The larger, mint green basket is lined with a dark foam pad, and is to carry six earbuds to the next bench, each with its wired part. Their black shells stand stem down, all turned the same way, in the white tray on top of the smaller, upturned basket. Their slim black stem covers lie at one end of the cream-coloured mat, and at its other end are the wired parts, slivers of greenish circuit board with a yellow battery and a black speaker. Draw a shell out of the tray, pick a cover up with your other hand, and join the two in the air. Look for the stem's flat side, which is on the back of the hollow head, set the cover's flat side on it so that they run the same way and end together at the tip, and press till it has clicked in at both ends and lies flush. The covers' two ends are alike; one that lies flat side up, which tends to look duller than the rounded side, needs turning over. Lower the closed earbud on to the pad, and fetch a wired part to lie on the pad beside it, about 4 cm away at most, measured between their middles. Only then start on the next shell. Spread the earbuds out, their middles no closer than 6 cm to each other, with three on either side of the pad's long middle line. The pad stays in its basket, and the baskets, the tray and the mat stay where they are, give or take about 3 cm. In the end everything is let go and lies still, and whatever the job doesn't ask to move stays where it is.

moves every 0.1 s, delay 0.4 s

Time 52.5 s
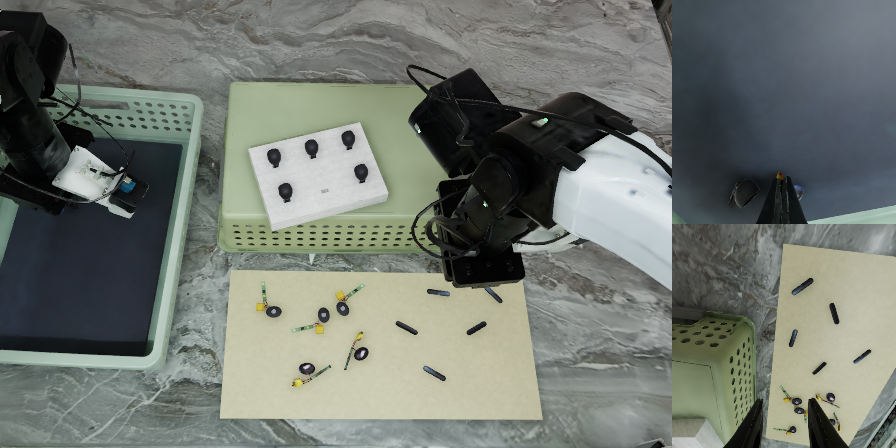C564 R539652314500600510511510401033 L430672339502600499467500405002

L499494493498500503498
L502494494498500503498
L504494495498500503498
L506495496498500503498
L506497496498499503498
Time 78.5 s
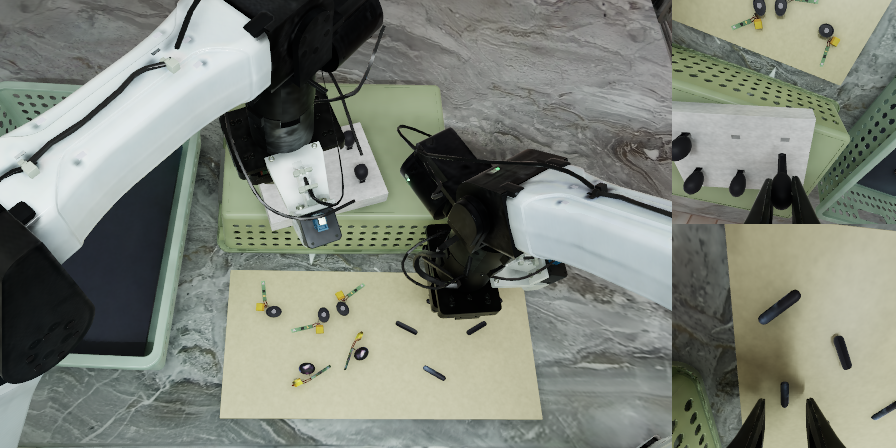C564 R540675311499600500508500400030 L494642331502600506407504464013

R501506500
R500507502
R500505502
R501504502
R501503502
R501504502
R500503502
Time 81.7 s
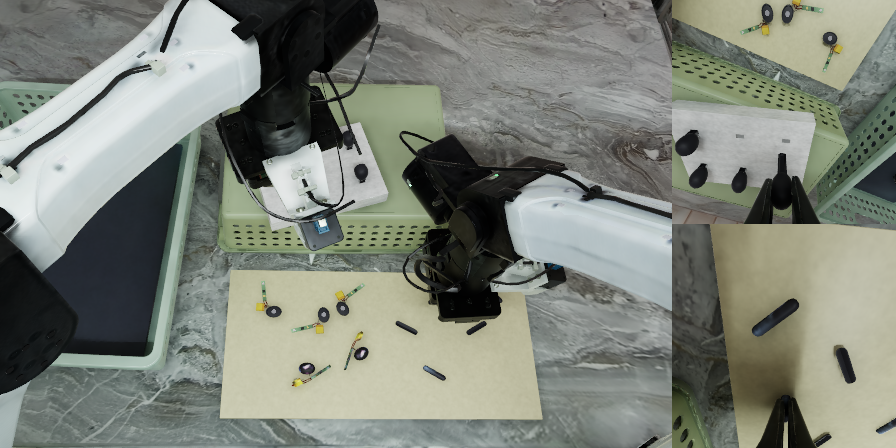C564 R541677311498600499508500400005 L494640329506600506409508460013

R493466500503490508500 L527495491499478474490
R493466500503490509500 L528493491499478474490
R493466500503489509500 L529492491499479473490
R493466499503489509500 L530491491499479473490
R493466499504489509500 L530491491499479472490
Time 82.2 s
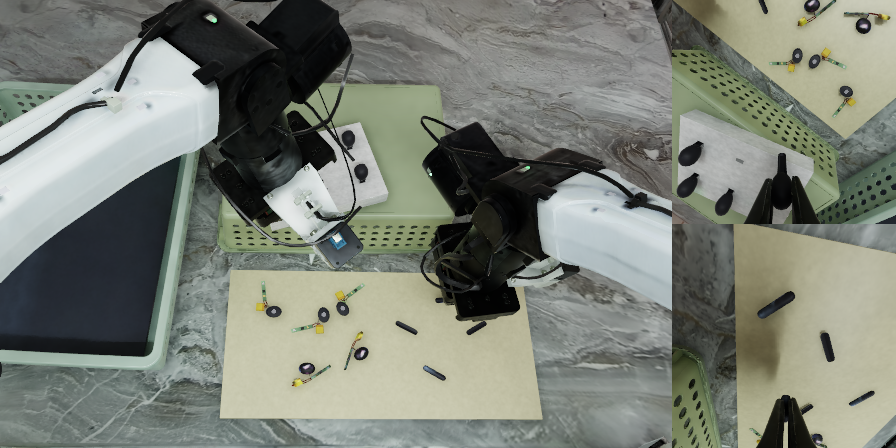C564 R541670309492600499516501401005 L498643322525597504425522438013

R493465499504489509500 L531490492499478472490
R493465499504489510500 L531488493500478472490
R493466499504488510500 L532486495500478471490
R493466499504488511500 L531485496500478471490
R493466498504487511500 L531484497500478470490
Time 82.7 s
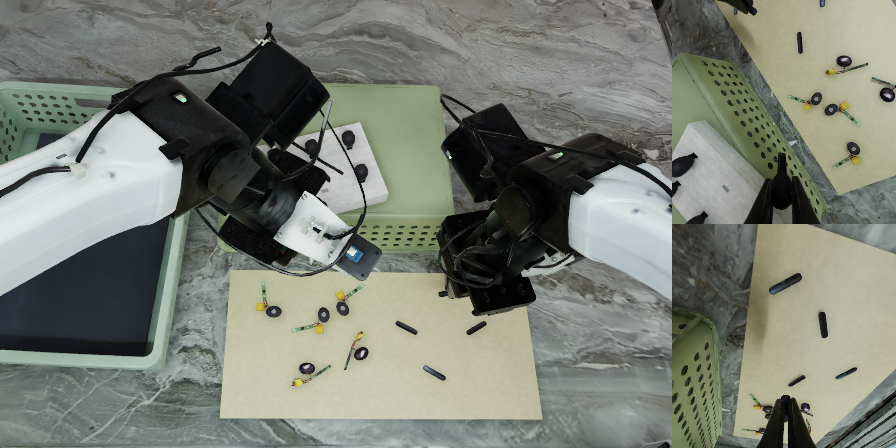C564 R540662309485599500526504403005 L503648316544589508450532419013

R492465498505487512500 L531483497501478470490
R492465498505486512500 L530481497501477470490
R492465498505486512500 L529479499502476470490
R491465498506486512500 L528477502503475470490
R491465497506486512500 L527476504503474470490
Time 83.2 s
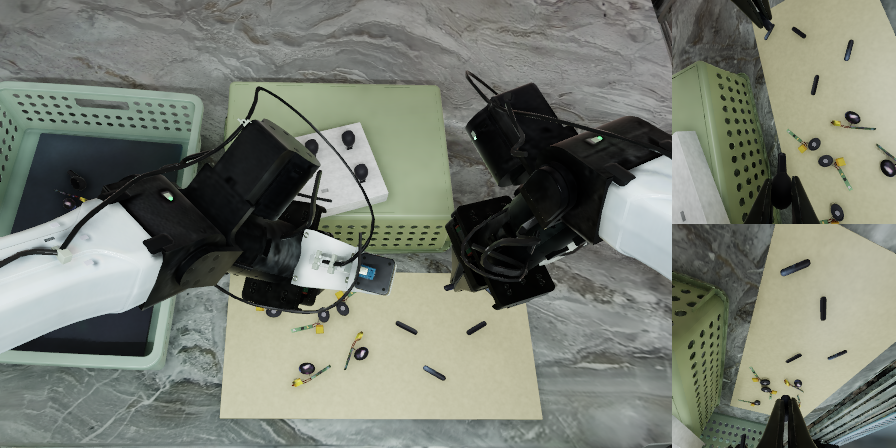C564 R539654308477597499535507407005 L510652309560578516481534408013

R488466494506487511500 L526474504503474469490
R486467493505489511500 L525474504503474469490
R482472491505492509500 L522477504502474470490
R480476490504494507500 L519480505502475471490
R480481491504495506500 L515479506502478474490
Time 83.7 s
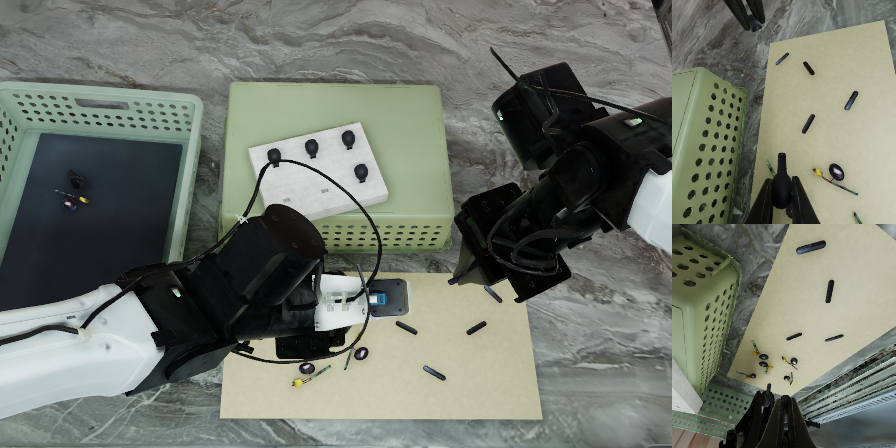C564 R538646307467594497546513412005 L518656302571563531514529406013

R482485494504498506500 L512476508503480476490
R485488498504500505500 L509473509503484479490
R487491500505500505500 L507475508504487482490
R490492500504500505500 L504478508504491486490
R493491501504500505500 L502481507504493489490
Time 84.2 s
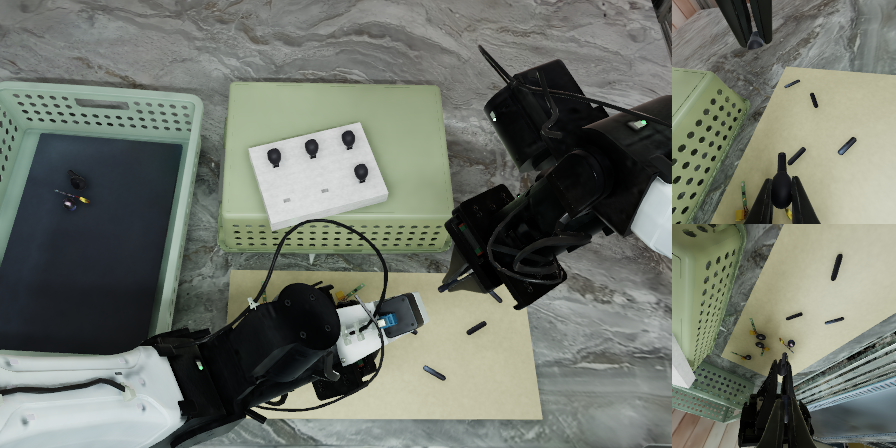C564 R534643303464593494552515416005 L524658299574550545540521411013

R494489501504499505500 L501483506504495491490
R494489501504499505500 L500484505504496492490
R494489500504499504500 L501485504504496492490
R494489500504499504500 L501486503504497493490
R493494500503499504500 L503486502503498493490
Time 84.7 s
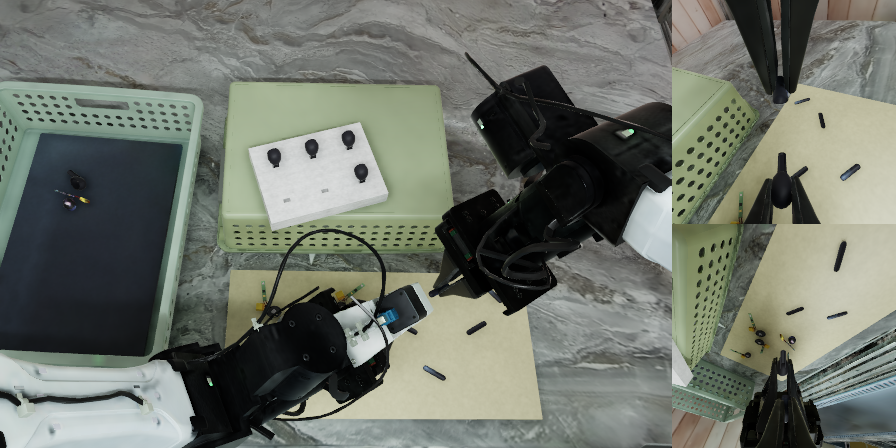C564 R532644303464593495551515415005 L525655300574544551549518415013

R492501500502499503500 L503489502502499495490
R492507501 L502492501501500497490
R493510500 L501496500
R494509501 L500498500
R495509502
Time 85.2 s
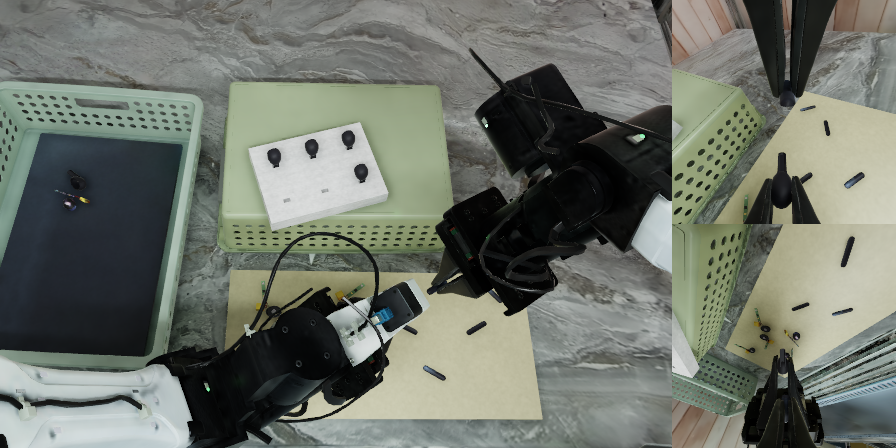C564 R531642303461592497551519416005 L525653301574539555553518417013

R495510502
R494510502
R495508501
R496506501
R498505502
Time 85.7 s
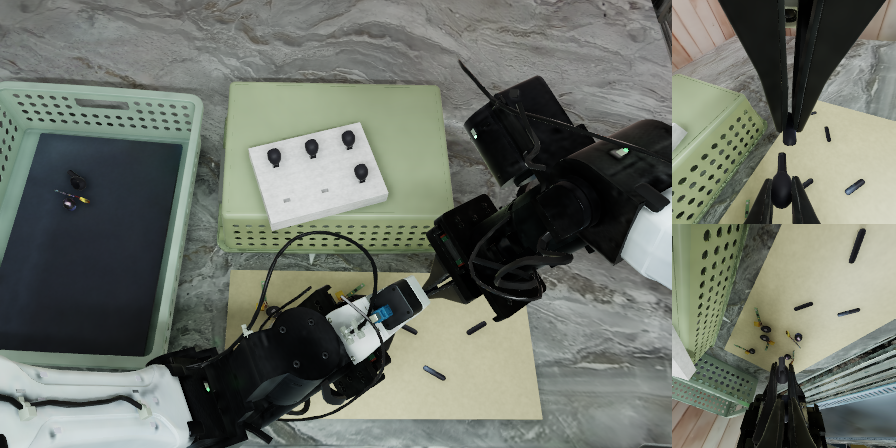C564 R529644302460592498551520416005 L525652301575537556553517417013

R499505501
R499505501
R499505500
R499505500
R499504500
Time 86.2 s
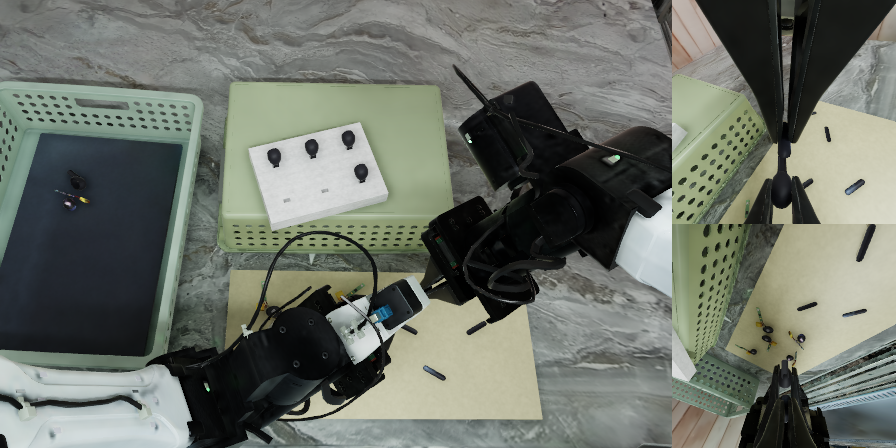C564 R528645303460591499551521416005 L525652301575537556553517417013

L500502499
hold
hold
hold
hold
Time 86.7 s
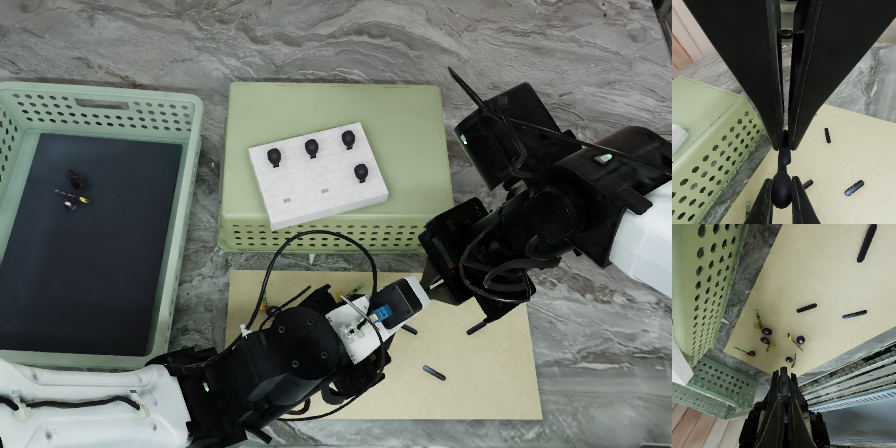C564 R528647303460592498551520416005 L525651301575537556553517417013

hold
R501500500 L502496500501500498490
L503492500502500496490
R502500500 L504490501502501495490
L505489501502501494490
L505487501502501493490
L506485500503501493490
L505487500503501494490
L505487500503501494490
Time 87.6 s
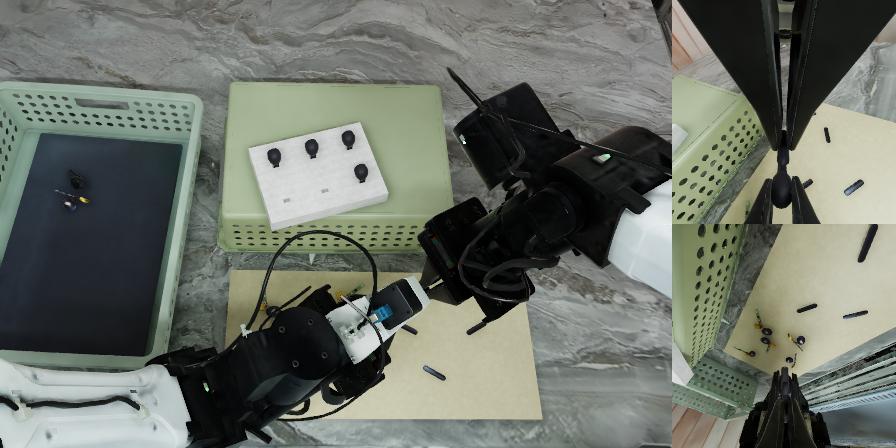C564 R528647303460592498551520416005 L526651301575536555553517417013

L505486501503501493490
L505486501503501493490
L505484501503501493490
L506483501503501492490
L506483501503500492490
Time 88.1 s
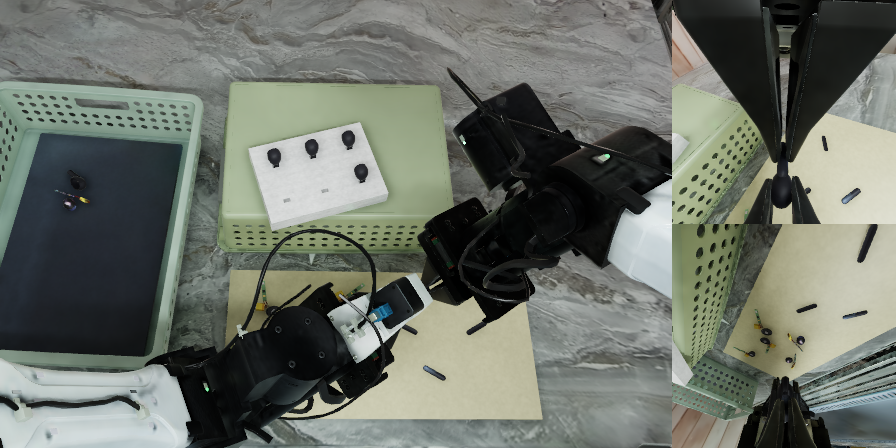C564 R528647303460592498551520416005 L527649301577533555553516417013

L505483502503500493490
L505484502503500493490
L505484502503500493490
L505484502503500493490
L505484502503500493490
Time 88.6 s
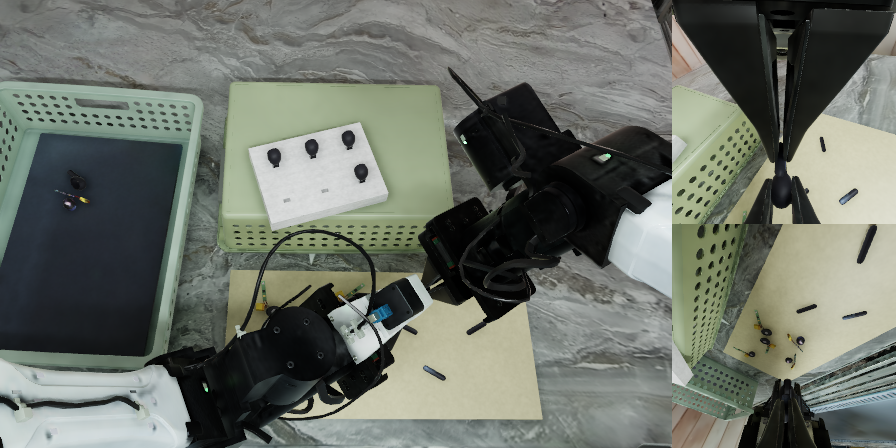C564 R528647303460592498551520416005 L527649301578532554552516416013

L504485502503500493490
L504487502503500494490
L502493501501500497490
L502494501501499497490
L502494501
L502494502
L502494501
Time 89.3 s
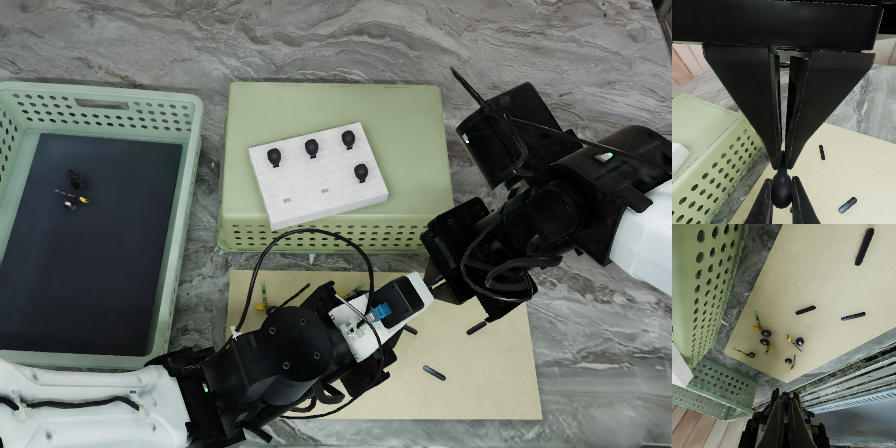C564 R529647303460592498551520416005 L528646301579529554552515416013

L502494501
L502494501
L502495501
L502495501
L502495501
L502495501
L502495501
R499500500500500499514 L502495501
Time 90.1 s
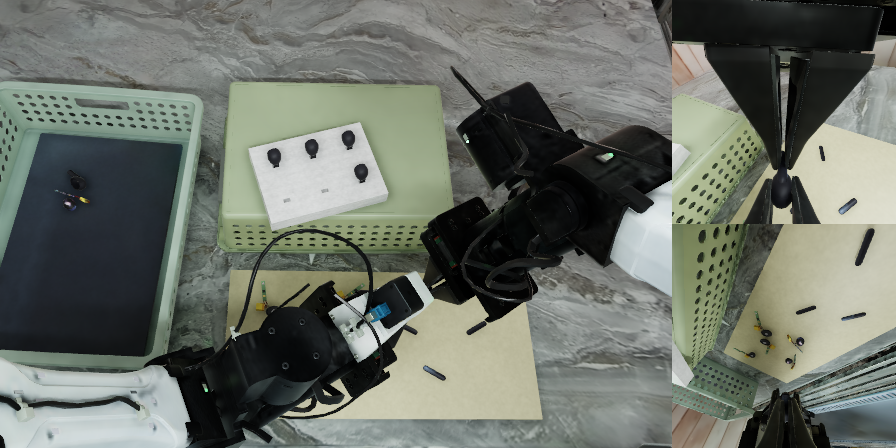C564 R529647303461592498551520416005 L528646301579528555553515416013

R499500500500500499514 L502496500
R499500500500500500509 L502496500
L501503499
L499508498499501504490
L499509498499501505490
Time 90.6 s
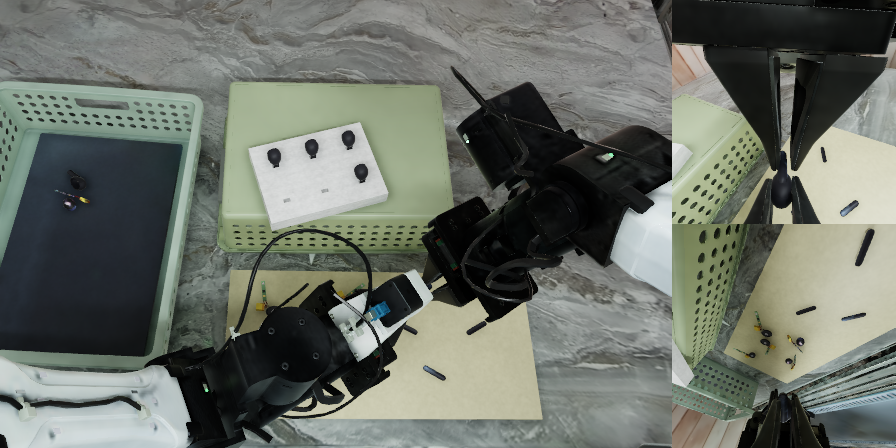C564 R528647303461592498551520417018 L528644302579525556554514417013

R502494500 L492510494499501505490
R506488501 L485511490498501504490
R511484501500498500512 L470509491497497505490
R517480501502495499512 L455510494494493505490
R518482503503495498506 L455515498493492507490
R518487501505489497500 L452523505490488510490
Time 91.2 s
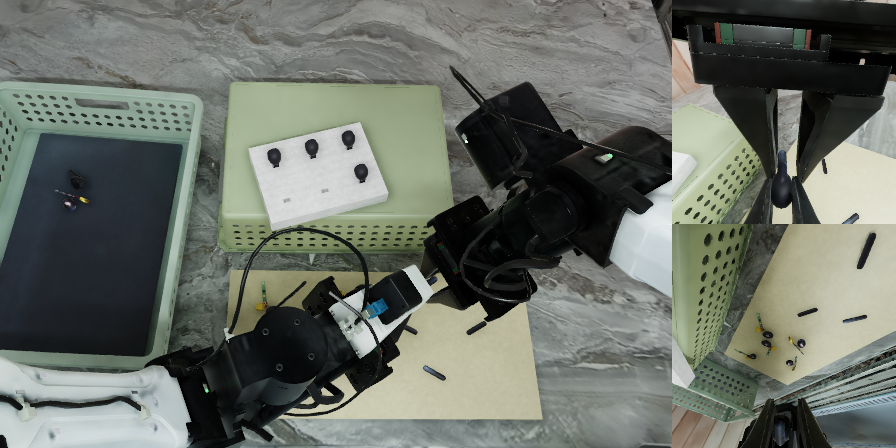C564 R529647303461592498551520416018 L528642301580522556554514417013

R517492499506484496500 L449531510488485513490
R517495498508480496500 L442536514486482515490
R518496499509479496500 L439537514485482516490
R518497500509478495500 L439540513484482517490
R519499500510478495500 L439544512482482517490
